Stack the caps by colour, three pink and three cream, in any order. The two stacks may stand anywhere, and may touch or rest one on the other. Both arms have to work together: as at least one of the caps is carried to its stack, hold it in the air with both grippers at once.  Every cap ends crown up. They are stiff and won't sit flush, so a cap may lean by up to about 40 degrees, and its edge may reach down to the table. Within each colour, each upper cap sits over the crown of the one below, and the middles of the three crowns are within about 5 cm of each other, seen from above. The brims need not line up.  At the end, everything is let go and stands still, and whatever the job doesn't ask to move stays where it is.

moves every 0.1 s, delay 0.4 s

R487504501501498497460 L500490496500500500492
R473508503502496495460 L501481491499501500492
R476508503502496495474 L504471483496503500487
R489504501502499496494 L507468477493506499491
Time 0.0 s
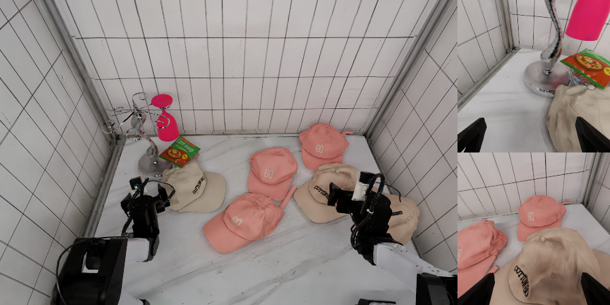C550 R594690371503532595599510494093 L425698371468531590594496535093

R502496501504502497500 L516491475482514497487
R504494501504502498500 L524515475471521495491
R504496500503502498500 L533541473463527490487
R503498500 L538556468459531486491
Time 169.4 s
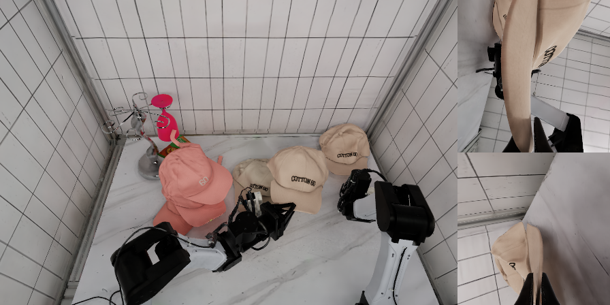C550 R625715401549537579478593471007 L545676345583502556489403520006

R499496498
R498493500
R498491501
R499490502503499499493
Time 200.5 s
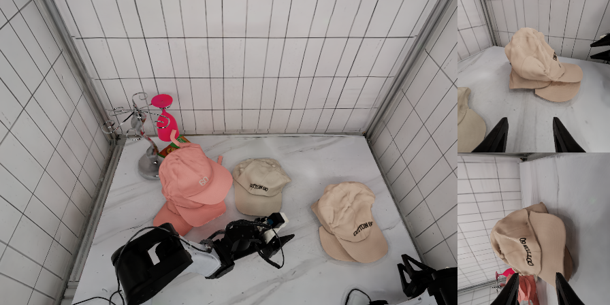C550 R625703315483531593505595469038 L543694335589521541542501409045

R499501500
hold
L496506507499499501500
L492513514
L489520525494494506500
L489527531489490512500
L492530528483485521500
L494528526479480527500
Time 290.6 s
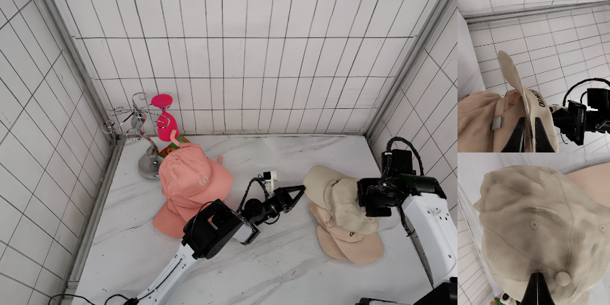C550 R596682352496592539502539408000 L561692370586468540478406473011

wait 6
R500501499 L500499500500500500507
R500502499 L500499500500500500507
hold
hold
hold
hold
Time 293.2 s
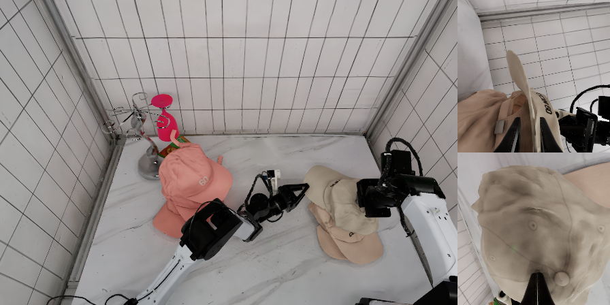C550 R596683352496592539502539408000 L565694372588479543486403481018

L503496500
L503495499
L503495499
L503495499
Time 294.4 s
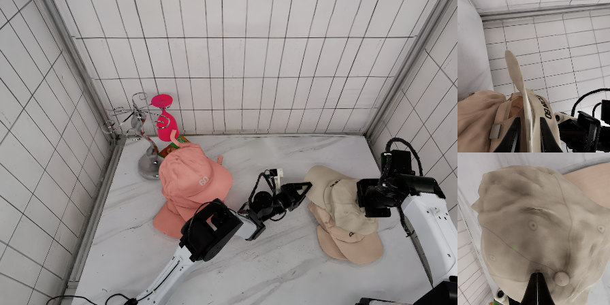C550 R596683352496592538502538408000 L566692373588480544487402483018

R500497500
R500496500
R500496501
R500496501
R500496501
R500496501
R500496501
R500496501
R500496501
R500495503
R501495503
R501494506503500500500
R501493507504500500500
R501494506504500500500
R501496505
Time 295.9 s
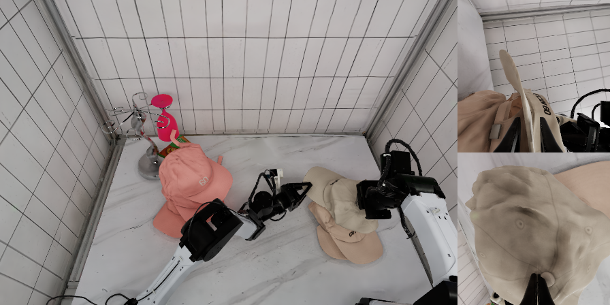C550 R596684350495594535502535406000 L566692373588480544487402483018

R500497504
R500498503
R499498502
hold
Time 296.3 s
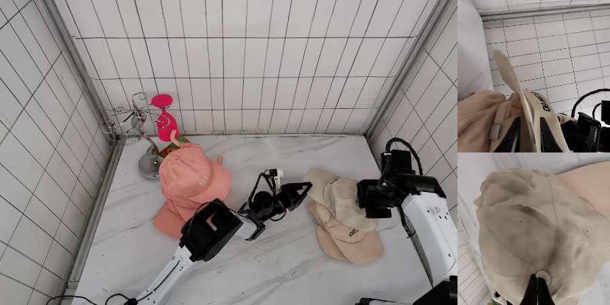C550 R596683351495593537502537407000 L566692373588480544487402483018

hold
hold
hold
R500499500 L500501500499501501500
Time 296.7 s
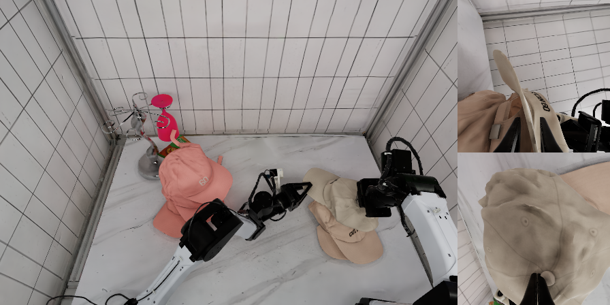C550 R596682352495592538502538408000 L566692373588480544487402483018

R501499501 L500501501497501501500
R501498501 L500501501496500502500
R501498502 L500501502496500502500
R501498502 L499501501495500503500
R501499502 L499502501495500503500
R501500501 L499504501496500503500
L499506500497500502500
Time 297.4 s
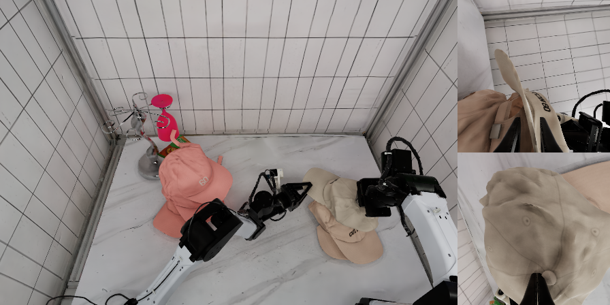C550 R596682352495592539502539408000 L566692373588482544487402485018

R501502500 L498508500497500502500
R501502500 L498508500497500502500
R501502500 L498507500
R501503500 L498506500
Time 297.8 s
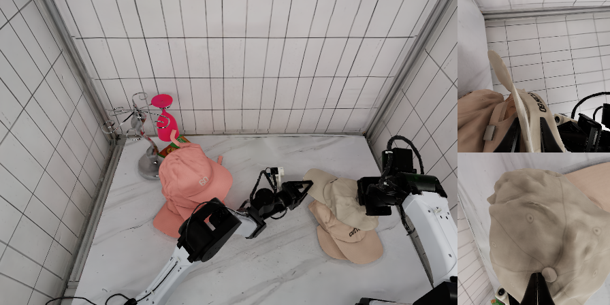C550 R596681352495592540502540408000 L567690373588484544488402487018

R500503499 L498503500
R500502499
hold
hold
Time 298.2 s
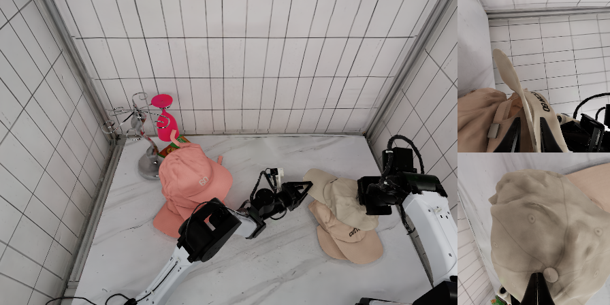C550 R596681353495592540503540408000 L567692373588486544489401489018

hold
hold
R500499500 L500499500
R501498501 L500498500
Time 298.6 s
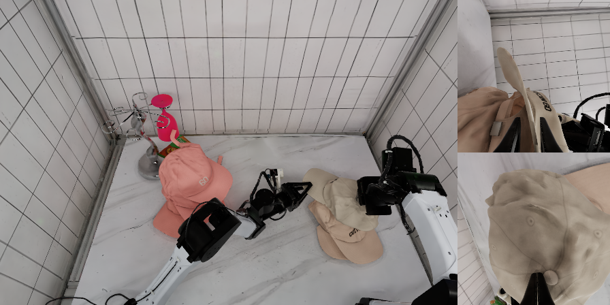C550 R596681353495592538503539408000 L566692373588486545490401490018

R501498501 L500497500
R501498502 L500496500
L500497500
hold
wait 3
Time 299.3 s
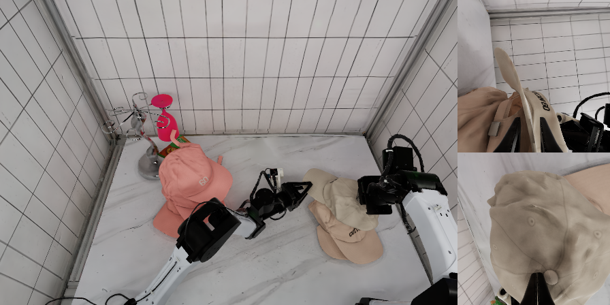C550 R596681353495592539502539408000 L566692373588486545490401490018

R500498500
R500497501
R500497501
R501497501
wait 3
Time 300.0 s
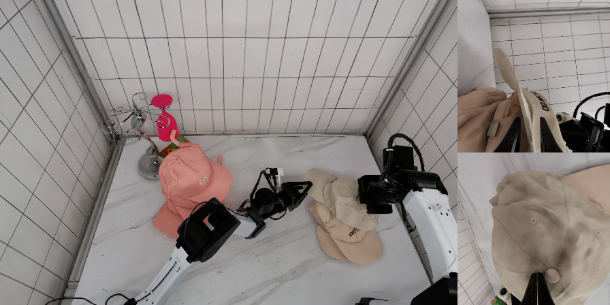C550 R596680353495592539503539408000 L566691373588486545490401490018

hold
hold
hold
L500500500501500500507
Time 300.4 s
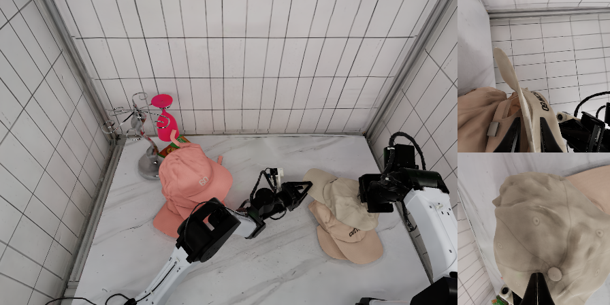C550 R597679353495592539503539408000 L566691373588486545490401490018

L500500500501500500507
hold
hold
hold
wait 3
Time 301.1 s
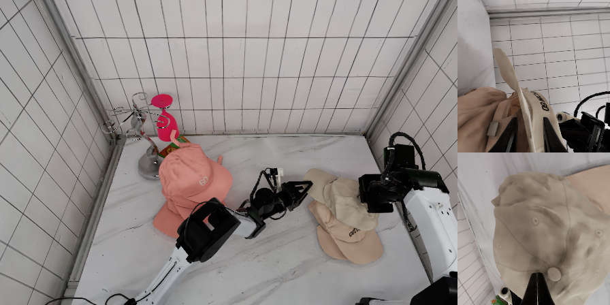C550 R597679353495592539503539408000 L566691373588486545490401490024

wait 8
R500497500 L500501500499500500516
R500493500 L499501499499500500516
R500483499 L493501497499500501518
R500474498 L488501494499500502510
R499466493502500500514 L481498490497500504506
R499464488504500500508 L478491489498500505500
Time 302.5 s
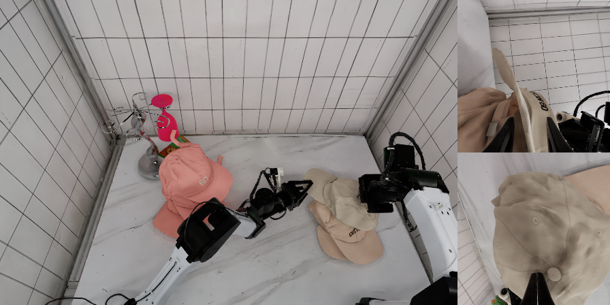C550 R597679353495592538503539408000 L566691373588486544490401489040

R499464479507500500512 L474485489497500507500
R499460473512500500505 L473486490496500509500
R499460468515500500515 L474486489494501513500
R498462467517500500511 L477485489492501515500
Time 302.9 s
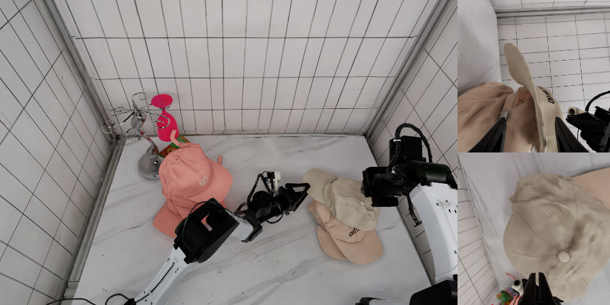C550 R597670354495591542503542409010 L562693369589491545494400493050

R498474470514499500511 L481479490491501516500
R497486472511499501505 L483476490491501517500
R497494480507498501500 L487487492491502516500
R497497485505498501500 L489491494490502516500
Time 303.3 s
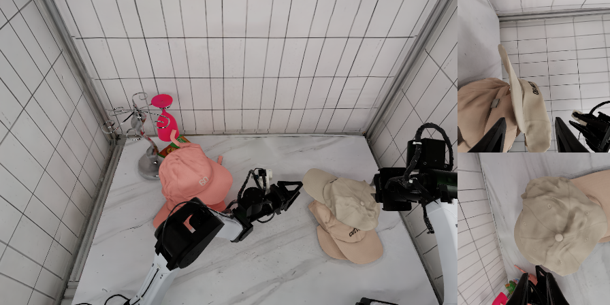C550 R597656346496583555502555417024 L554684366589499546502400495050

R497497488505498501500 L491489496489501515500
R498499488504498501500 L492484496490501514500
R498500490503499500500 L492479496492501511500
R497500493503498500500 L493481497494501510500
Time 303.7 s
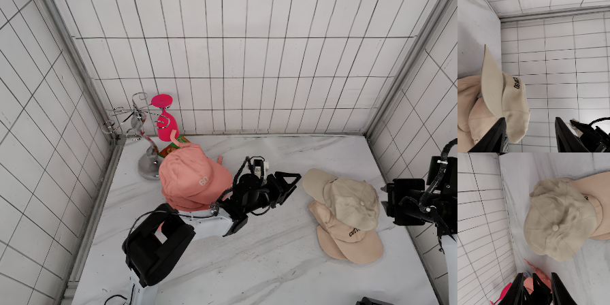C550 R598652338497577564501564423029 L549671363588510546512401498050

R497501495 L494490497493501509500
R498502496 L494495497494501509500
R498501497 L495497497494501507500
R498501497 L495494498496501506500
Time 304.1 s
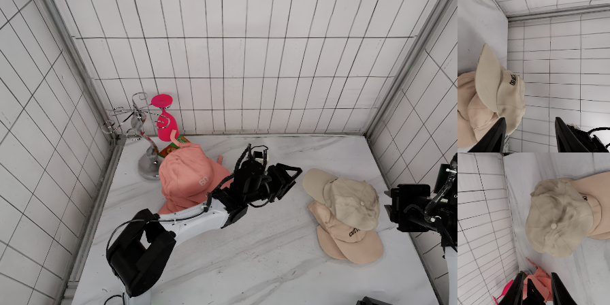C550 R598651335496575566501566425029 L548662363587519545520402503050

R498501498 L495491498497500504500
R499501498 L495489498498500503500
R499501498 L495487498
L496486499
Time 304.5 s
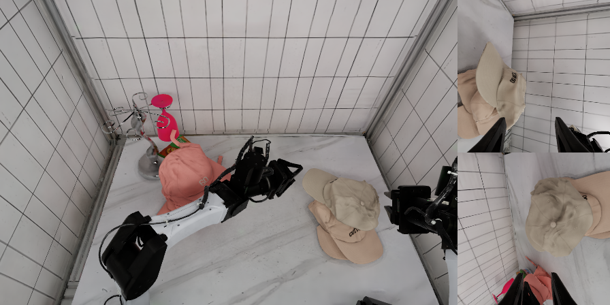C550 R598651335495575566501567425029 L547660362586527544526404508050

L497488500
L497492500
L497494500
L497494500
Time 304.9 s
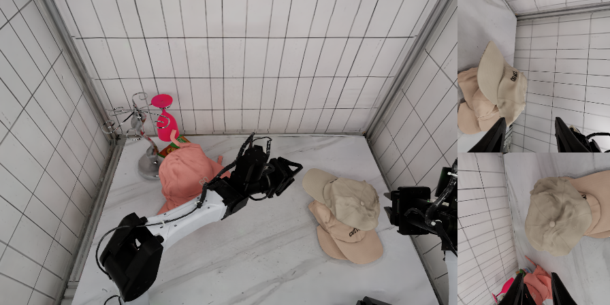C550 R597651334495574567502567426029 L547658362585529543528404509050

L497494500
L497493500
L497493500
L498494500
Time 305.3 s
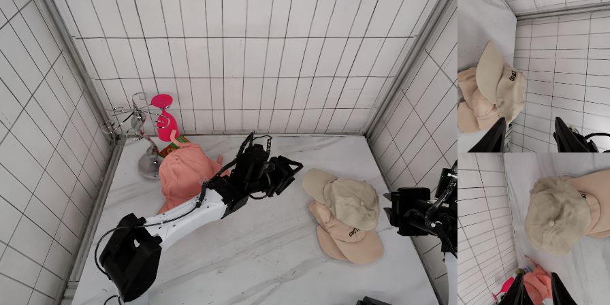C550 R597651334495574567502567426029 L547658362585530543529405509050

L499497500
hold
L501502500
L501502500
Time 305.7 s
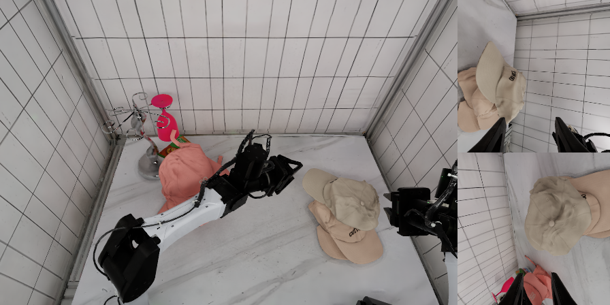C550 R597651334495574567502567426029 L546656362585530543529405509050

hold
hold
hold
hold
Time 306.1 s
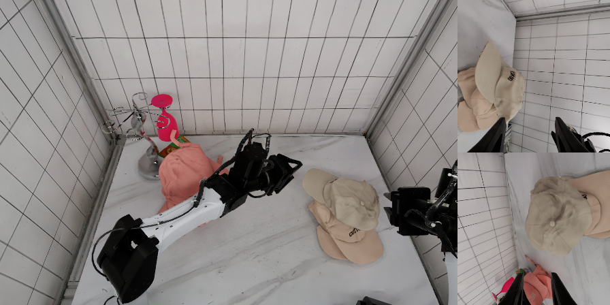C550 R597651334495574567502567426029 L546656362585530543529405509050

hold
hold
hold
hold
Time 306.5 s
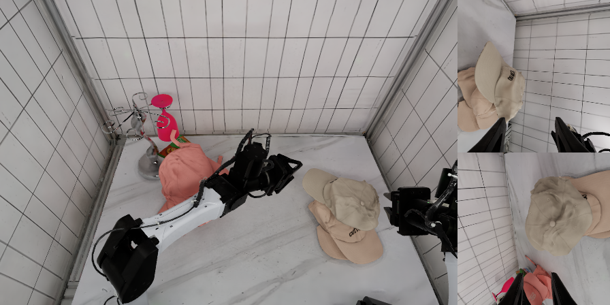C550 R597651334495574567502567426029 L546656362585530543529405509050

hold
hold
hold
hold
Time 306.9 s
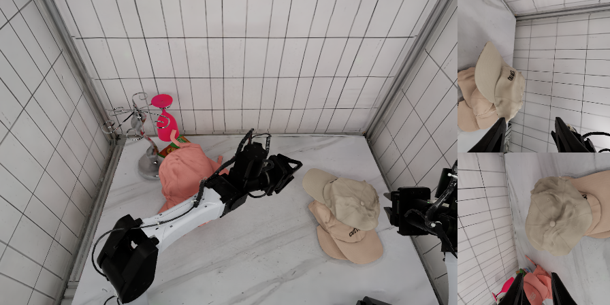C550 R597651334495574567502567426029 L546656362585530543529405509050

done
